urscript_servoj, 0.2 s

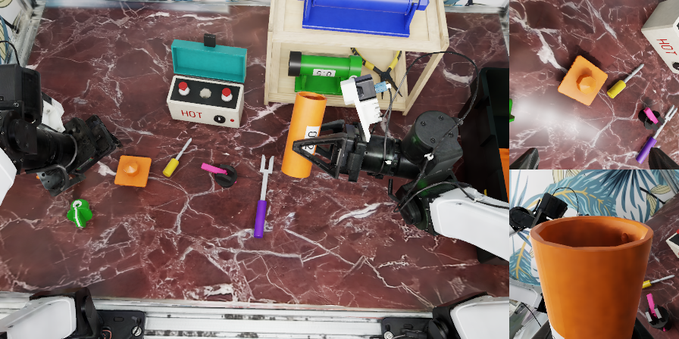R joints 20 83 28 55 -60 43, 268 -51 217, 17 99 0, 72 -13 -68, 46. L joints 7 69 57 -59 18 -30, 259 283 153, 32 -27 -91, 48 -78 40, 83. Camera -49 19 822, 41 0 -91, 2 -100 1
servoj([0.3533, 1.4426, 0.4972, 0.9682, -1.0553, 0.7510]) # right
rq_move(130) # right
servoj([0.1289, 1.2040, 1.0005, -1.0314, 0.3124, -0.5279]) # left
rq_move(28) # left

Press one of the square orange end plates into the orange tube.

servoj([0.3566, 1.4437, 0.4681, 1.0251, -1.0954, 0.9504]) # right
rq_move(254) # right
servoj([0.2154, 1.1297, 0.8903, -0.9341, 0.2355, -0.3295]) # left
rq_move(25) # left
